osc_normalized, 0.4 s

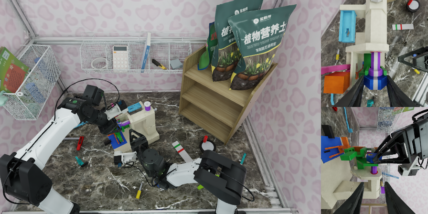R 296 69 194, 86 52 -1, 1 0 100, 44. L 339 141 203, 25 -43 -87, -86 -51 0, 44. Camera -122 -55 879, 64 0 -77, -1 -100 -1

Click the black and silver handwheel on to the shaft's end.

[0.000, 0.000, 0.000, 0.000, 0.000, 0.000, 0.06, 0.000, -0.002, 0.000, 0.000, 0.000, 0.000, 1.00]
